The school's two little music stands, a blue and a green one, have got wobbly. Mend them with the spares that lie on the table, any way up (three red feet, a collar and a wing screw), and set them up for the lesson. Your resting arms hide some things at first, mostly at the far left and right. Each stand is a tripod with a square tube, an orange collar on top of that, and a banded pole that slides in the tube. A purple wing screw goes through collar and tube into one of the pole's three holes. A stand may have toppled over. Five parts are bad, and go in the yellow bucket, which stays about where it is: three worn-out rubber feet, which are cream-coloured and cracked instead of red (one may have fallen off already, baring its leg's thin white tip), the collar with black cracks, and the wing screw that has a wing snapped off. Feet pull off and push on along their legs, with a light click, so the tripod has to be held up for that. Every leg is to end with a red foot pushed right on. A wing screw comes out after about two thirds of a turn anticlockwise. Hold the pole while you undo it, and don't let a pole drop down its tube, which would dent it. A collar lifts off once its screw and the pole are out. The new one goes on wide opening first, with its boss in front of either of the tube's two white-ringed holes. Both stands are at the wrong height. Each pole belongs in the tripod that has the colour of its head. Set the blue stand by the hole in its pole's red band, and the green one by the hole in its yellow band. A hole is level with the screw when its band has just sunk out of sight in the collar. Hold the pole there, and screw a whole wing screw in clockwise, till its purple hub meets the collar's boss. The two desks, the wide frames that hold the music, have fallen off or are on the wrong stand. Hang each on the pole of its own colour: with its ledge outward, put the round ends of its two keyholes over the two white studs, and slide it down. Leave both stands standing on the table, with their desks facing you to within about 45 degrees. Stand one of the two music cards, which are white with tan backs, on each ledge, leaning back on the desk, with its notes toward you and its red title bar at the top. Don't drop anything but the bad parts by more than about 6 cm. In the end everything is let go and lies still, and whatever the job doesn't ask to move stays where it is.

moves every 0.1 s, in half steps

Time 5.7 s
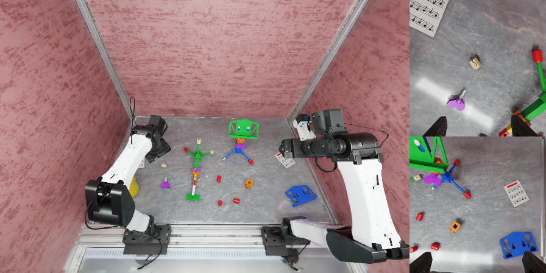C551 R587633345497584555600499508092 L449677361494597525577488563063

L489596520481446487500
L493596517480448485494
L493596515478448486500
L493570505482462488500
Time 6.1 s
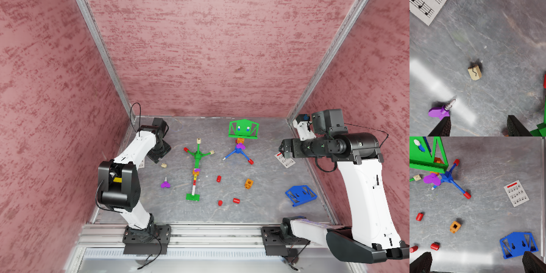C551 R587633345497584555600499508092 L448690366496599516559490580057

L494566499481464491495
L493558497484466492495
L493560497481466491500
L494546495484474494500
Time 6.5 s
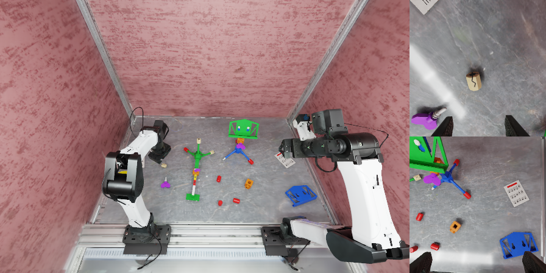C551 R587633345497584555600499508092 L447698368498599510547492588052

L495538493487478495495
L497528495489480495495
L495528496489482495500
L494530495488482496500
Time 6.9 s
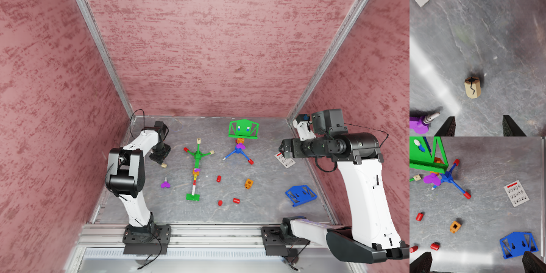C551 R587633345497584555600499508092 L447702369499600507540493592048

L494528492486484498500
L496526491486484498500
L495526489488486496500
L494526487488486496500
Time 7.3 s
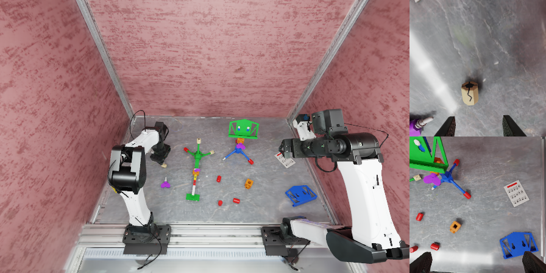C551 R587633345497584555600499508092 L447705370500600505535495594048

L494520485489488498500
L496516483488492501500
L496512483490494500500
L496510483490494500500
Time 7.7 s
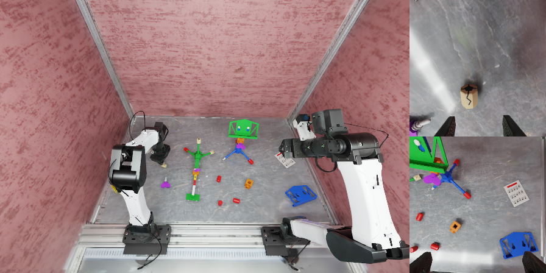C551 R587633345497584555600499508092 L447706371501600505532495595048

L497512482490496500500
L496510481488496501500
L497510482490496500500
L496506483491496501500
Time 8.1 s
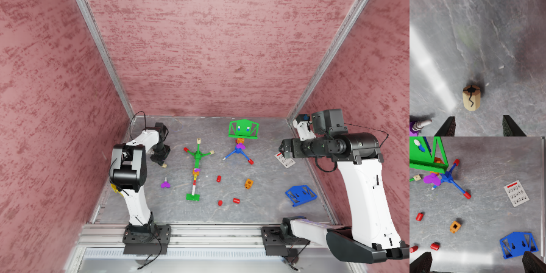C551 R587633345497584555600499508092 L447707370501600503531497595048

L496502488493498500500
L499502491
L499500496
hold
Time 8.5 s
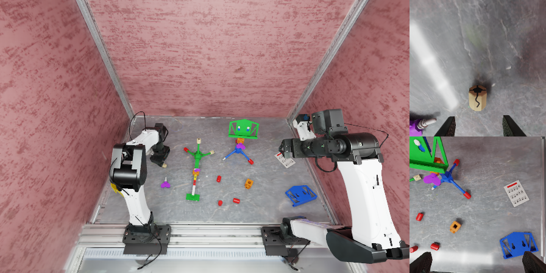C551 R587633345497584555600499508092 L446707369501600500530500595048

hold
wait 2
L501514504503502500500
L501526504
L501536504
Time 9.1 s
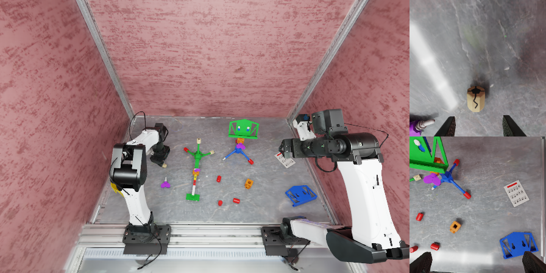C551 R587633345497584555600499508092 L446708369501600501530499595048

L500542500
L502540499
L502528499
L502524499
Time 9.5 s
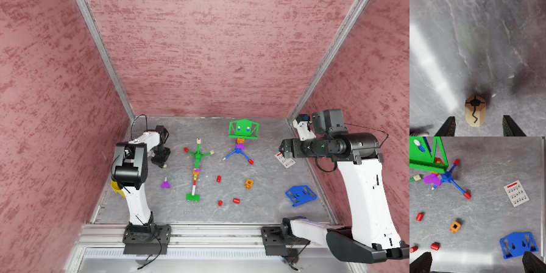C551 R587633345497584555600499508092 L446712369501600500530499595048

L502524496
L503528493
L501530492498504501500
L503526493
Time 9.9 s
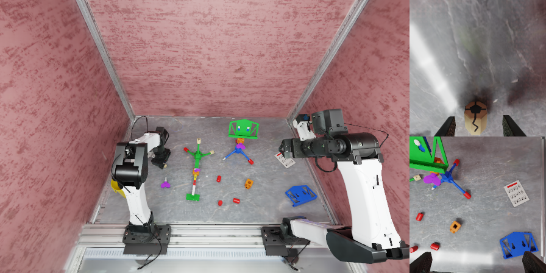C551 R587633345497584555600499508092 L446715369501600500530499595048

L503520493
L503516493
L501514494
L501512494
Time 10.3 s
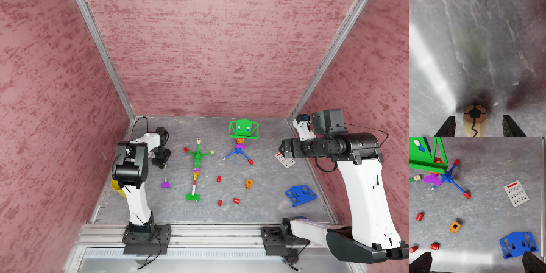C551 R587633345497584555600499508092 L446715369501600500530499595048

L501512492
L501512492
L501510494
L499504498
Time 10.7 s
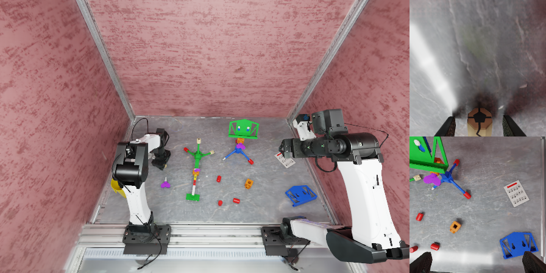C551 R587633345497584555600499508092 L446717368501600500530500595048

hold
hold
hold
L500500500500500500465
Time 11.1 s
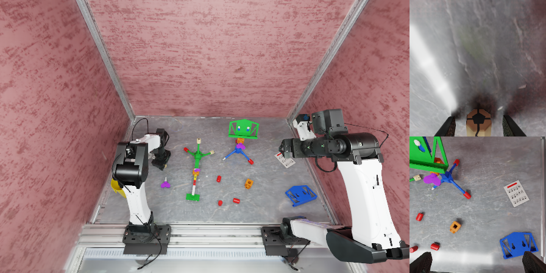C551 R587633345497584555600499508092 L446717368501600500531500595039

L500500500500500500465
L500500500500500500482
L499500498500500500493
L499500498498500501493
L500500500500500500493
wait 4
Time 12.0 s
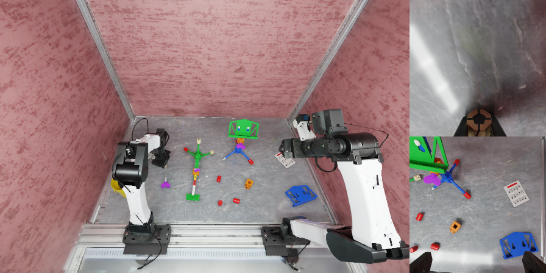C551 R587633345497584555600499508092 L446717368501600500531500595020

L498470494497500502480
L498442487494500502490
L475412468493506507490
L455386461494514512490
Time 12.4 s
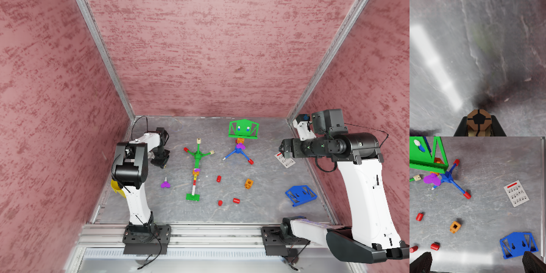C551 R587633345497584555600499508092 L445712366499600496533504594020

L432372445497524517490
L413372439497530520490
L406380429495534521490
L406386426493538522490
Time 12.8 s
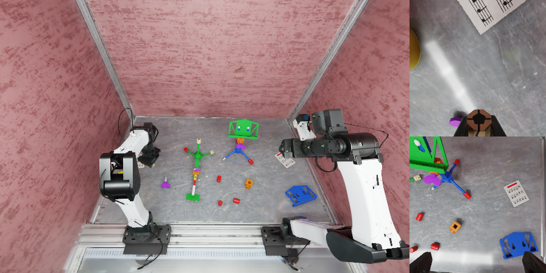C551 R587633345497584555600499508092 L433696357491600496543508590020

L409388430493540522490
L409386434496542522490
L413414436497538520490
L422440435495534518490
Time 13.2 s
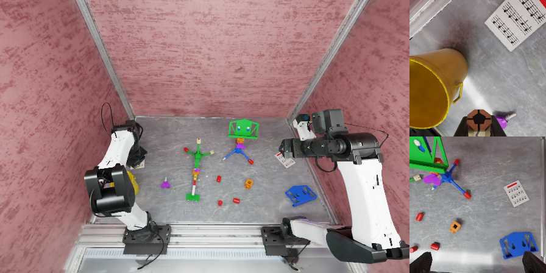C551 R587633345497584555600499508092 L419682348482598497556513582020

L433464440495530513490
L459482456494524509490
L469494463495520506490
L475500468495516506490
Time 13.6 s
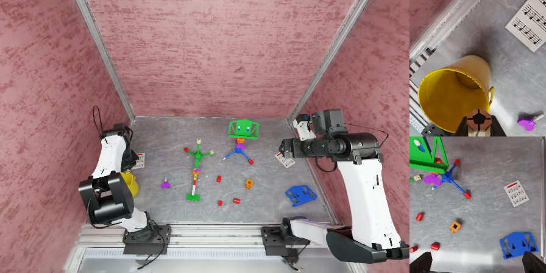C551 R587633345497584555600499508092 L412681341479597494564519574020

L475500468497512507490
L473496475502508506490
L476492483505506507490
L479492488505506507490
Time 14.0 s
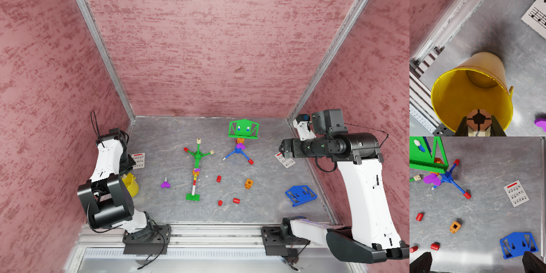C551 R587633345497584555600499508092 L409683336478597491567522571020

L481492491505506507490
L483492490505504507490
L483492490506504505490
L484490492506502505490
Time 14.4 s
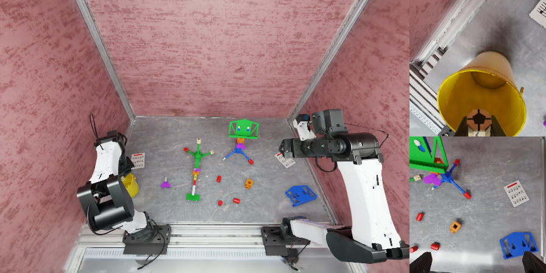C551 R587633345497584555600499508092 L407685333478597489568523569020

L488488496506502505490
L488488501507502507490
L492488503507500507490
L492486503508500504490
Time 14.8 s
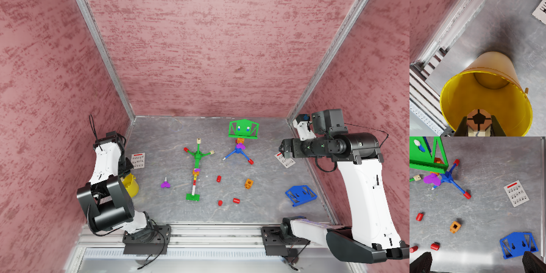C551 R587633345497584555600499508092 L407685333477597489569524568020

L492484503508498504490
L492484503509498506490
L495486503508498504490
L496490505505500504490
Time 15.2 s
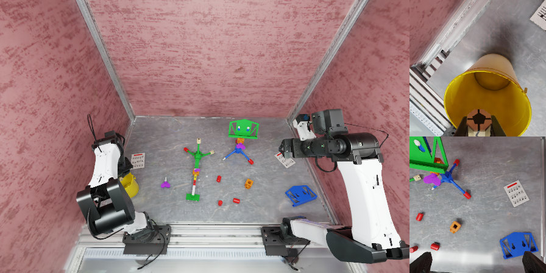C551 R587633345497584555600499508092 L406683333476597492569523569020

L497498502
hold
hold
hold
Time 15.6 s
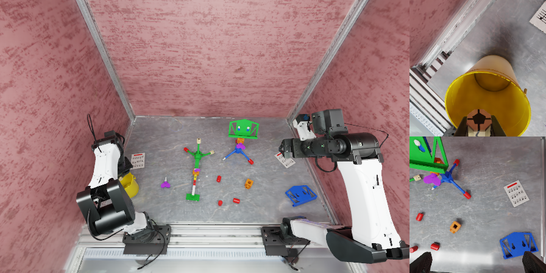C551 R587633345497584555600499508092 L406683333475597493569523569020

hold
L500500500500500500520
L500500500500500500520
L500500500500500500518
hold
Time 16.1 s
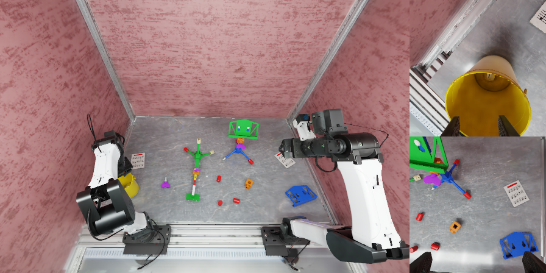C551 R587633345497584555600499508092 L406683333475597493568523569039

hold
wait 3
L526484506502506499500
L551468510504514495500
L576468517507520495500
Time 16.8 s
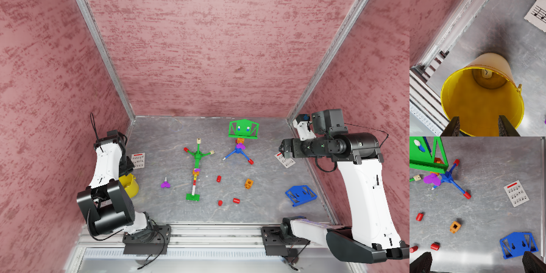C551 R587633345497584555600499508092 L409682334475597494572523566039

L589470523511522495500
L595480521511522492500
L597488520510520490500
L597492520510520490500
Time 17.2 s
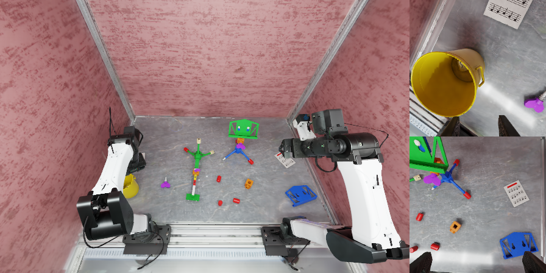C551 R587633345497584555600499508092 L422678339475597504582519555039

L596494518510520490500
L596494518512518489495
L595494521512518489495
L596494525515518490500
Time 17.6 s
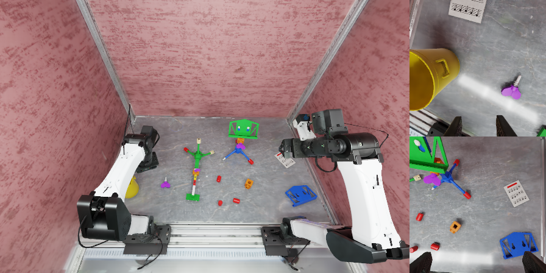C551 R587633345497584555600499508092 L437678342478597511589515543035

L568496520510510490500
L567500522515510490500
L576504525517514490500
L593508527522520489500
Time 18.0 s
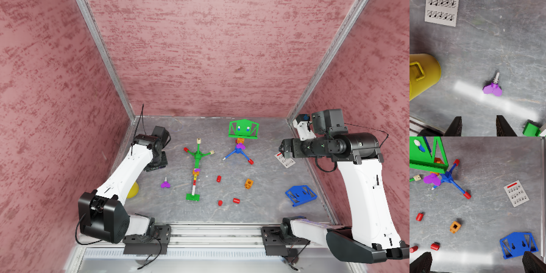C551 R587633345497584555600499508092 L447678345481596519593511535035

L597522520526522492500
L590532513529520492500
L579532511530516494500
L575532513531514492500
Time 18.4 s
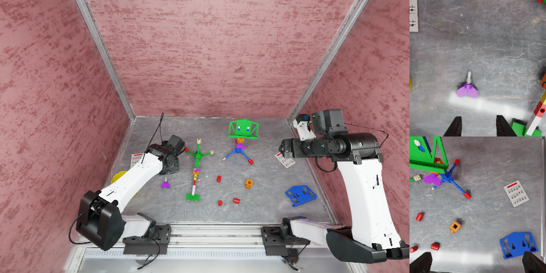C551 R587633345497584555600499508092 L461684345487594531597506521035

L578532513536514492500
L573532510534514493500
L576532510535514490500
L579530511536514489500
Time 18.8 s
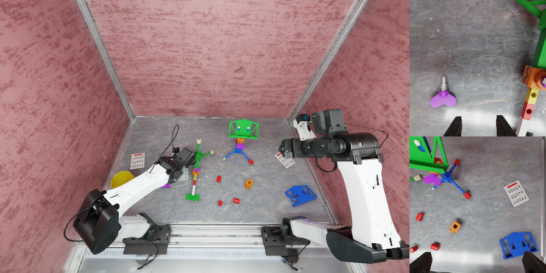C551 R587633345497584555600499508092 L472692344492590544599504510035

L576528510534514489500
L574530504530514491500
L565528505526512492500
L557532501523512494500
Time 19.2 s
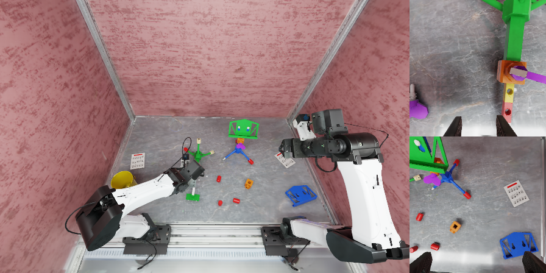C551 R587633345497584555600499508092 L482698342499584554600501500035

L547530501518508495500
L532516504514504495500
L530512504511502495500
L523514501509504496500
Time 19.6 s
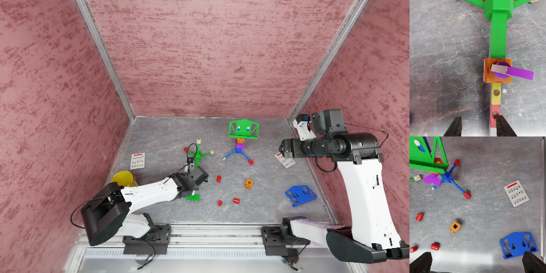C551 R587633345497584555600499508092 L486701342502581559600500495035

L521520495507504500500
L517522493506504501500
L518518495504504499500
L517516496504504499500
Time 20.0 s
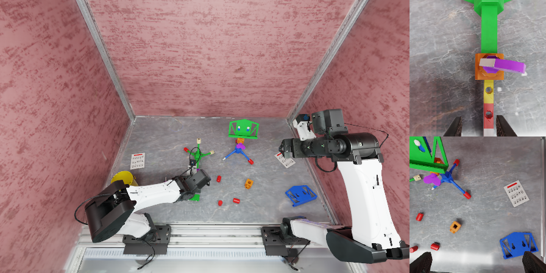C551 R587633345497584555600499508092 L489703341503580560600501492035

L515516494504504499500
L515516494504504499500
L511514495
L508510497
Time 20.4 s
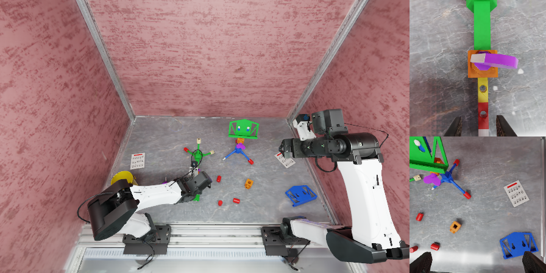C551 R587633345497584555600499508092 L490705340505579561600502491035

L503506498
L503506498
L502508496
L502506496
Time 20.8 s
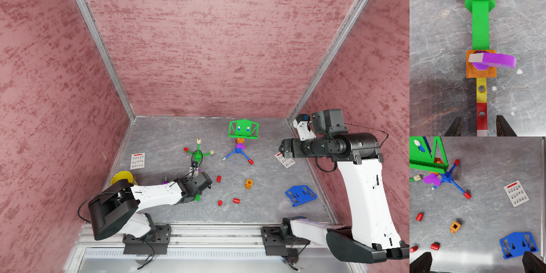C551 R587633345497584555600499508092 L490705340505579562600501490035

L502504499
hold
hold
hold
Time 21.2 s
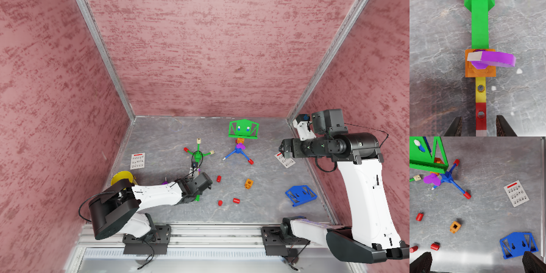C551 R587633345497584555600499508092 L491706340505578562600501490035

hold
L504508509
L508518519500500497500
L507516517
L508514519
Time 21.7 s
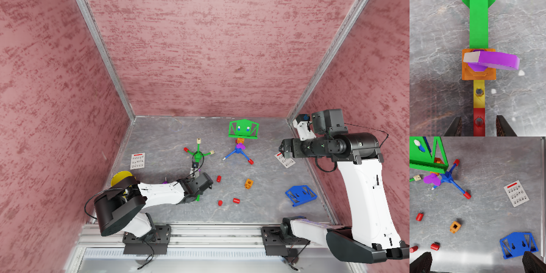C551 R587633345497584555600499508092 L491708342505578562600501491035

L508512521
L508516521
L506512513
L507510510499506498500
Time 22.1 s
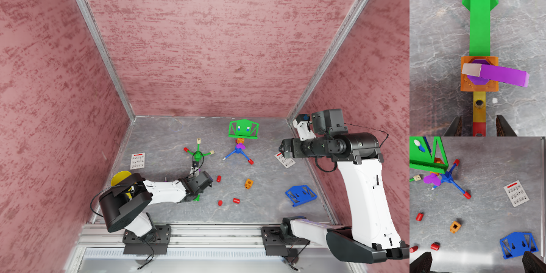C551 R587633345497584555600499508092 L492710344504577563600501492035

L506512508498506497500
L504516509497506500500
L501520509496506501500
L506516508494506499500
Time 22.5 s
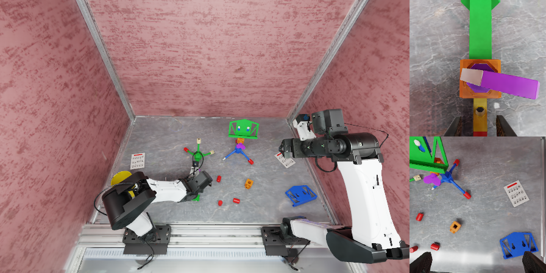C551 R587633345497584555600499508092 L491712346504577563600501492035

L506510505496506498500
L507506503496506498500
L506502501496506498500
L504504499496504498500
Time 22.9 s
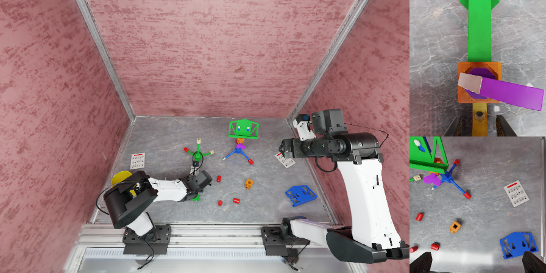C551 R587633345497584555600499508092 L492713346504577563600501492035

L503504498496504498500
L503504498
L502504499
hold
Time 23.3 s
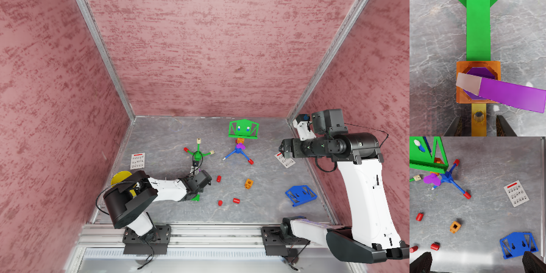C551 R587633345497584555600499508092 L492713346506578562600500491035

hold
hold
L500500500500500500472
L500498500501500502472
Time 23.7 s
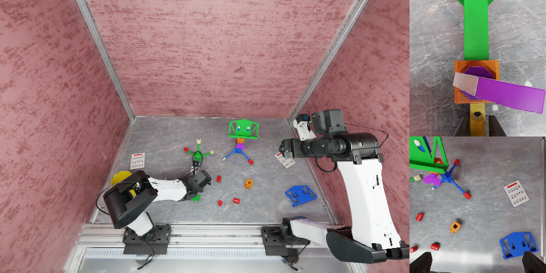C551 R587633345497584555600499508092 L492713346506579561599500490016

L500498500501500502486
L500498500500500500495
L500498500500500500495
L500498500500500500495
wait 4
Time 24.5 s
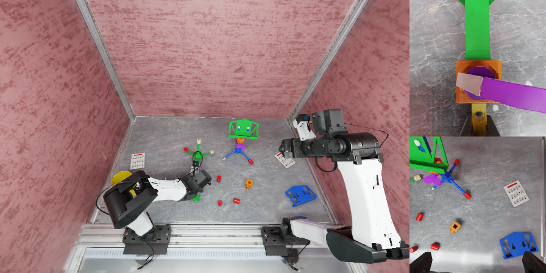C551 R587633345497584555600499508092 L492713346506579561599500490012

L500498500500500500488
hold
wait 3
L498484497500500503490
L494470495498500504490
